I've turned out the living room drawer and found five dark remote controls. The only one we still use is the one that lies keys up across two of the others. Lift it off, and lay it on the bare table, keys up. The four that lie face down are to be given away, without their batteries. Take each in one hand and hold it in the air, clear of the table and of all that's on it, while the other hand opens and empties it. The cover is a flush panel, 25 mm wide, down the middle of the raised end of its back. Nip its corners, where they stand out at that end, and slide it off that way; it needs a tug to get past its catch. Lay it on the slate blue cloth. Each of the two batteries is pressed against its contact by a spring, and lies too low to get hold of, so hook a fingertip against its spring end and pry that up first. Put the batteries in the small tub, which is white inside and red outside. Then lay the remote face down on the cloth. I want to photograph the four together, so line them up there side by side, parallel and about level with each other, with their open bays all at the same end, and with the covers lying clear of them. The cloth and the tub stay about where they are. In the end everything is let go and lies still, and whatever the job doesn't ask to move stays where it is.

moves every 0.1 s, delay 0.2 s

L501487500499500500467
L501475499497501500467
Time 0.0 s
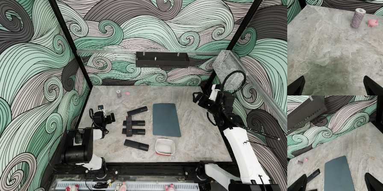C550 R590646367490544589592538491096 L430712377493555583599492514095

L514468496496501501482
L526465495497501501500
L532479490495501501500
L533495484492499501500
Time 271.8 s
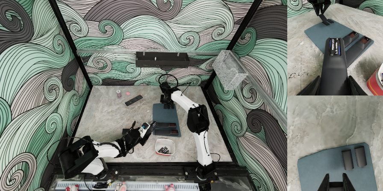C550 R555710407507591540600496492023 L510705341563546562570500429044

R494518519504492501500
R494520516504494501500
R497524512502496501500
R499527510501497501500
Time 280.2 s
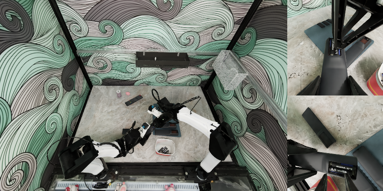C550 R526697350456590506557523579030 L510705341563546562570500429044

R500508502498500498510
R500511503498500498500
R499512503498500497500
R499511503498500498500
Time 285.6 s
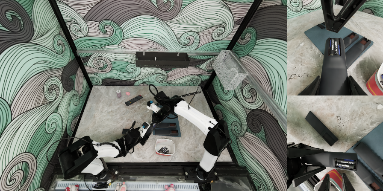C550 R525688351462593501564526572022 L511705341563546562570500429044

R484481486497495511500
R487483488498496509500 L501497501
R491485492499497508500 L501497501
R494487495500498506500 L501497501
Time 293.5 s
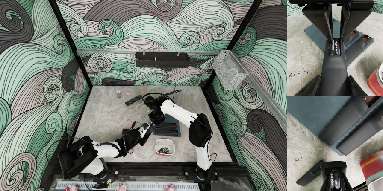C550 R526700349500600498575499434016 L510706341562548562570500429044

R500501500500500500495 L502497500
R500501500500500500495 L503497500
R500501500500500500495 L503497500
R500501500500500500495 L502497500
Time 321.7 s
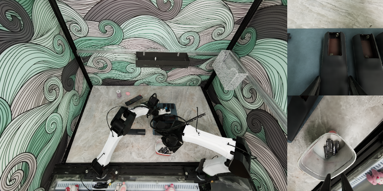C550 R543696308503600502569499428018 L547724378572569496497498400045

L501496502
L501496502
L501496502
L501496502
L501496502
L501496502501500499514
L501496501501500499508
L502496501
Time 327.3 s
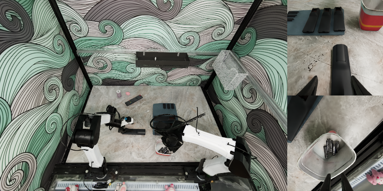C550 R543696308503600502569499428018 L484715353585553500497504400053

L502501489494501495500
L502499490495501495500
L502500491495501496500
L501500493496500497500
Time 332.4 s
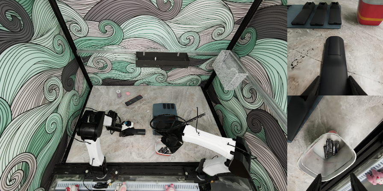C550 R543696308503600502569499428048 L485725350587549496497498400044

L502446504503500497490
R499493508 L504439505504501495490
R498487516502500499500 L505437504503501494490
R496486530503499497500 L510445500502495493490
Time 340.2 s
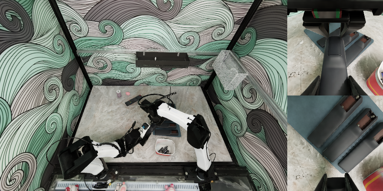C550 R530702353520596519574498433029 L510706341563547562570500429044

R500499500500500500492 L501497501
R501499500500500500492 L501496501
R501499500500500500495 L501496502
R500499500500500500495 L501496502
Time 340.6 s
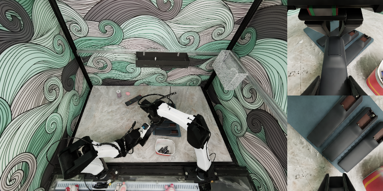C550 R530702353520596519574498433023 L510706341563548561570500428044

R500499500500500500506 L501496501
L501496501
L501496501
L501497501
L501497501
L501497501
L501497501
L501497501
L501497501
L501497501
L501497501
L501497501
L501497501
L501498501
R503498503 L501498501
R506495506 L501498501
R509492509 L501498501
R512490511
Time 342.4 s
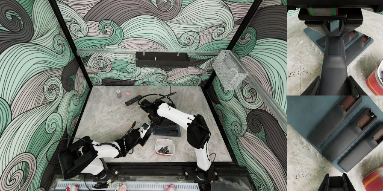C550 R530701353520596519574497433023 L510706341563547562570500428044

R515489514
R518489516 L499502499
R518489517 L499503499
R518489516 L498505498
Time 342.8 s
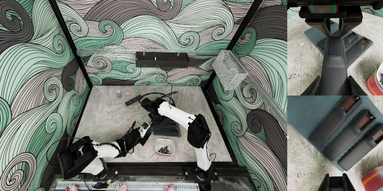C550 R531699354518597517575497434023 L511704341564545563570500429044

R519490518503500498500 L498506497
R520490519504501497500 L497507497498501502490
R521491519505501496500 L497508497498501503490
R520491519505501496500 L497508496497501503490
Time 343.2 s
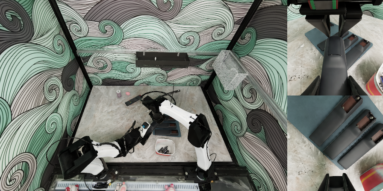C550 R531698355516598514576497435023 L511703342564544563570500429044

R520492519506501495500 L497509496497501503490
R520492519506501495500 L497509496497501503490
R521493519506502495500 L497510497497501503490
R521493519506502495500 L497510497497501503490
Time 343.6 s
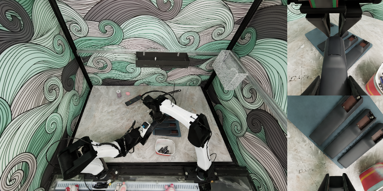C550 R531698355515598514576498435023 L511703342564543563570500429044

R520493518507502495500 L497509497497501503490
R519493518507502494500 L497509497498501503490
R511494512507501496500 L497507498
R499495503505499498500
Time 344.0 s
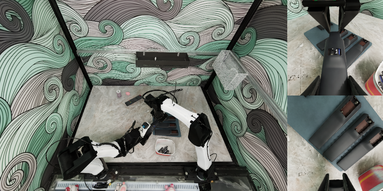C550 R537697359518597514574496433023 L511705341563547562570500428044

R492496499503499501500
R492497498502499502500
R493498499
R496498501 L501498501
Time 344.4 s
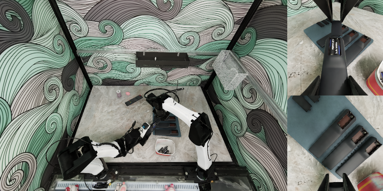C550 R538697359521596517575495434023 L510706341563548561570500428044

R497500501 L502497501
R498501500 L502497501
L502498501
hold
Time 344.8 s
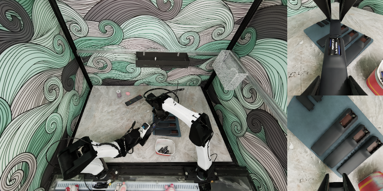C550 R537696360520596519575497434023 L510705341563547562570500428044

hold
hold
hold
hold
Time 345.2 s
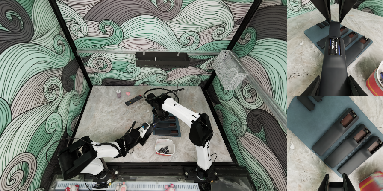C550 R537696360520596519575498434023 L510705341564546562570500428044

hold
hold
R505499504
R510498509
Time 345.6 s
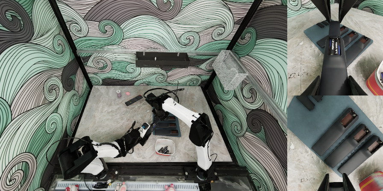C550 R537696360519596519575498434023 L510705341564546562570500428044

R513496512
R514495514
R511498524501494499500
R506502533502488498500
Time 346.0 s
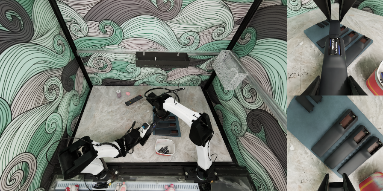C550 R539696362519596518574497433023 L510705341564546562570500428044

R504507543503483497500
R503516549503480495500
R504520545502482493500
R504520547503481493500
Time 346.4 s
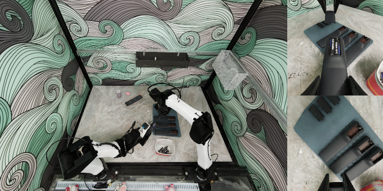C550 R540694371516596523581501441023 L510705341564546562570500428044

R504517550505480493500
R504515548505481494500
R505516550506481494500
R505518551505480494500
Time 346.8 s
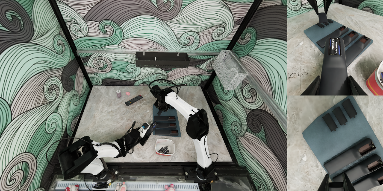C550 R542698383514595528590499456023 L510705341564546562570500428044

R504517548505481495500
R504518550506480495500
R503519551506479496500
R501517547505481497500
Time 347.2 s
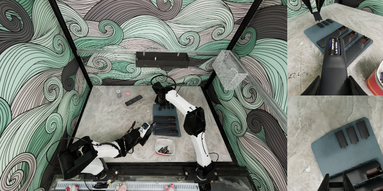C550 R544701395512593534596498471023 L510705341564546562570500428044

R500525545505481498500
R499530538505481498500
R498533534505481498500
R498529527504485499500
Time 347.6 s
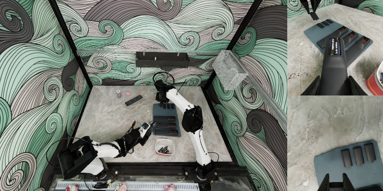C550 R545705407507591540599497488023 L511705341564546562570500428044

R498531519503489499500
R499531514502492500500
R499531511502494500500
R500526511502496500500
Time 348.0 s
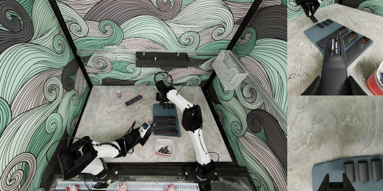C550 R545711412503590543600497499023 L511705341564546562570500428044

R500522512503497500500
R500520512503497501500
R501521510502497500500
R502521509501497500500
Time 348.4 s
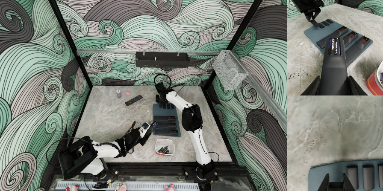C550 R545715412502590544600497502023 L511705341564546562570500428044

R502519510
R502518509
R503518508
R503518507
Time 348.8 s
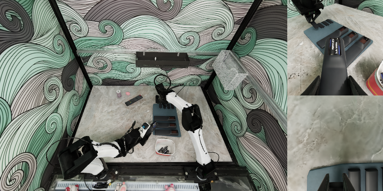C550 R544716413501589545600497504023 L511705341564546562570500428044

R503518507
R503518507
R503516505
R502509503
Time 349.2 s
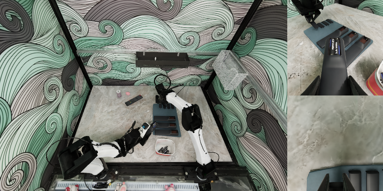C550 R545718414501589545600497504023 L511705341564546562570500428044

R500501502
hold
hold
hold
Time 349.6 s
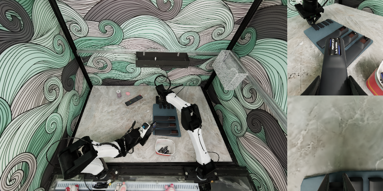C550 R545721415501589545600497505023 L511705341564546562570500428044

hold
R500500499500500500514
R500500499500500500506
hold
R499498500501500500495
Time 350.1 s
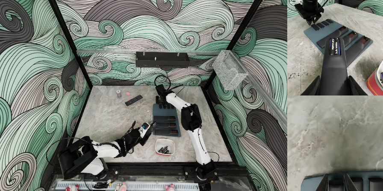C550 R545721414501590545600497505033 L511705341564546562570500428044

R499498501
R499498501
R499497501
R499493501
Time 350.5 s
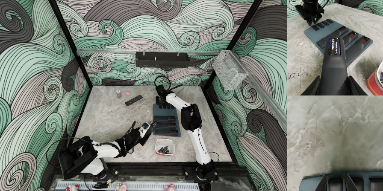C550 R545722414501590544600496505029 L511705341564546562570500428044

R499490501
R499483501
R499476501
R499467502
R500462501
R498461491500497501500
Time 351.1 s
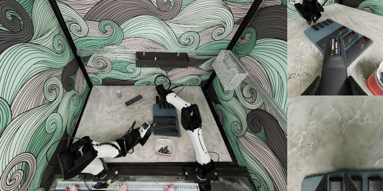C550 R545718415501589545600497505029 L511705341564546562570500428044

R496463480498493502500
R493467465497488503500
R489465458498485505500
R486465460500484506500
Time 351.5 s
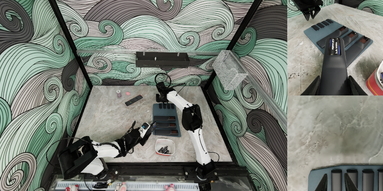C550 R545713411499591542600497509029 L511705341564546562570500428044

R479466463502482507500
R476470463503480508500
R478474462502481507500
R479473461501481508500
